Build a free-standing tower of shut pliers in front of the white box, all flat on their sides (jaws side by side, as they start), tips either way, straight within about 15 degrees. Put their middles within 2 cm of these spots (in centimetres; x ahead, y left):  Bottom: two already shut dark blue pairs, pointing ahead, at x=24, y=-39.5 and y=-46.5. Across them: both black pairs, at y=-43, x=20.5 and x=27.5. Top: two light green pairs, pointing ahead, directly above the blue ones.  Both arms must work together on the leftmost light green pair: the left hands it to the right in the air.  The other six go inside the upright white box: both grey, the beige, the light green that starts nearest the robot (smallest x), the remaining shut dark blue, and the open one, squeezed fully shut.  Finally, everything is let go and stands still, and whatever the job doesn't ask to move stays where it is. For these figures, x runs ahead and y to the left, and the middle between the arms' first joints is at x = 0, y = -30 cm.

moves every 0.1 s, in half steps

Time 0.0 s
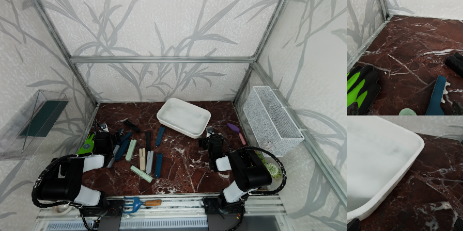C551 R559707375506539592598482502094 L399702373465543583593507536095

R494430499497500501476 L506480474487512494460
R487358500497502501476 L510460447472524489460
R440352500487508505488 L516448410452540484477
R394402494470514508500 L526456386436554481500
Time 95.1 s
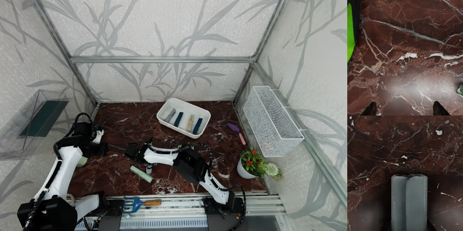C551 R467725341502593536600498502029 L406690338499595533600500502058

R498496499500500500472
R498496499
R498496499
R498496499
R497496501
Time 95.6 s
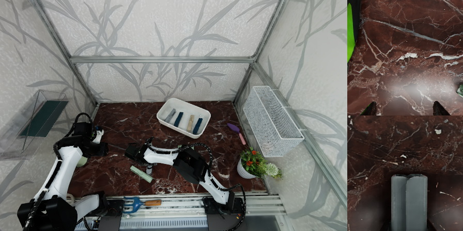C551 R467725340502593536600497502029 L406690338499595533600500502058

R497496501
R497496501
hold
hold
R499442502 L512506497502520501507
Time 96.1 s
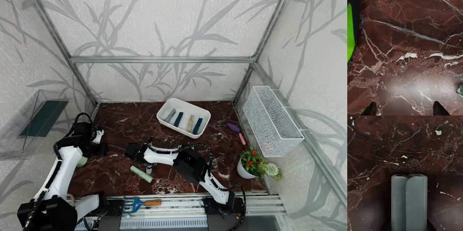C551 R467724341502593536600497502029 L406690338499595533600500502059

R502384501 L526510492503538499507
R511344510502502501490 L544520486503568499500
R530328516500504500490 L563530479504592497500
R575350538500510496490 L576536476502606496500
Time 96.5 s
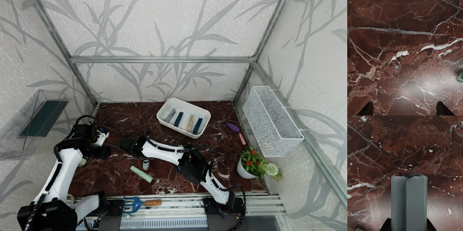C551 R464708342500593536600499501029 L410691337506594533598501480064

R612378562499516493490 L580534476504614495500
R641436581497520488490 L584530478505618494500
R644476589497520488490 L584534473503618493500
R636494587499518488490 L584538467499618493500
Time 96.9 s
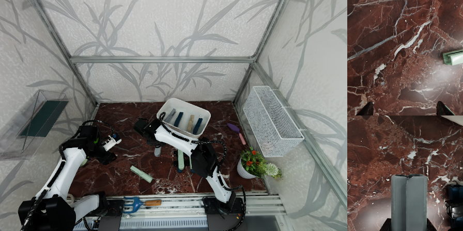C551 R483696356509593535599495488029 L419694335522593528574503433064

R626496584500516491490 L583540460497618492500
R613480587503514495490 L581536456495616491500
R612468591505514498490 L579534456494614488500
R610466590506514496490 L576528457494614488500
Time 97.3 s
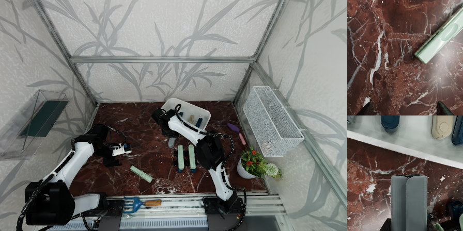C551 R506699372519594529596488475029 L432701331534594507519500402064

R607466591506514496490 L574522460497612488500
R604468589504514495490 L568516464497602488500
R605484586502514492490 L560514462494592488500
R608500580497514488490 L546510464492572489500
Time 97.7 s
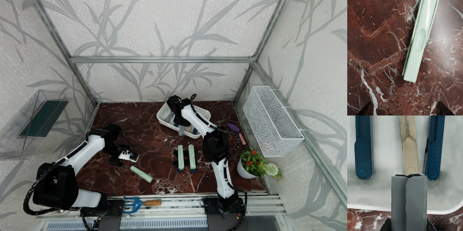C551 R523693389522593530593490464029 L441704329535593490470501405064

R610506577493512486490 L536508466492556489500
R606506575493512486490 L524502469491534491500
R605506572493512488490 L516500472490520493500
R591532555493510488490 L511498472488510492500
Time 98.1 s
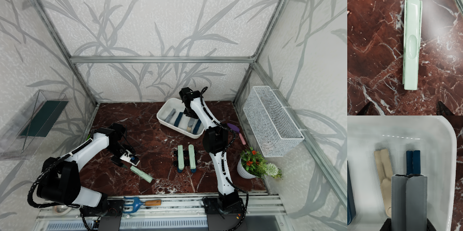C551 R539694404527592528588488455029 L443705328534593486454503411064

R577560539490508489490 L510500474487506494500
R549586514490504489490 L510500474487504494500
R526598510494502493490 L510500474487504494500
R507588508 L509500477487504496500
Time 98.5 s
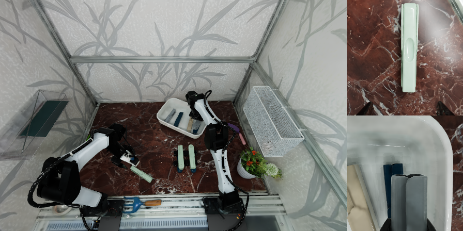C551 R549709405532593518586479452029 L444705327535592483452502412064

R499560517508498497490 L506500483490502498500
R497520525513498500490 L503500488495500497500
R498500523513498500490 L502498496
R499492515510498498490
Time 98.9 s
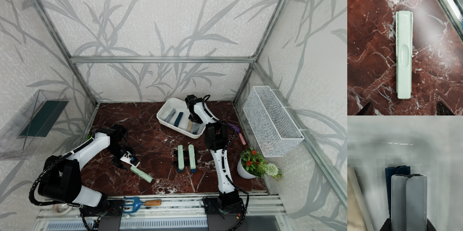C551 R548715406532593519586481452029 L445705325536591479452499412064

R503492508507498499490
R503492504
R504490502
R502482505
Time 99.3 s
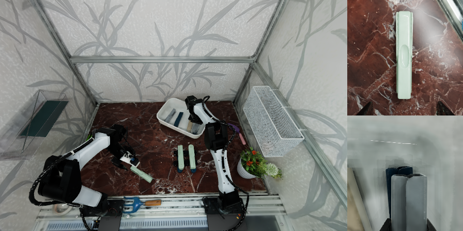C551 R548717406532593520586481453029 L445705325536591479452499412064

R502478505505500498490
R502478505
R501480503
R499482502
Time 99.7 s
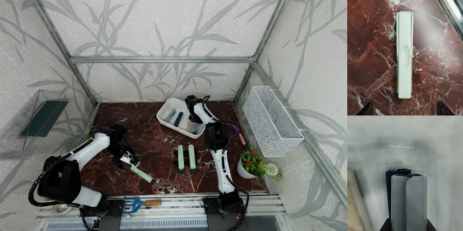C551 R549715407533592521586481453029 L445704325536591480452500412064

R499486502
R499494502
hold
hold
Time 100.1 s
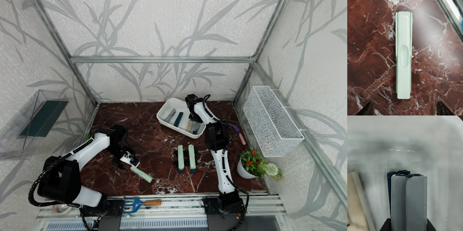C551 R549713407532592523586482452029 L445705325536591480452499412064

R499506497
R499508497
R499506497
R499506497
R498506499
R498506499
R498506499
R498506499
R500506500
R498506499
R498514499 L521516488494502493500
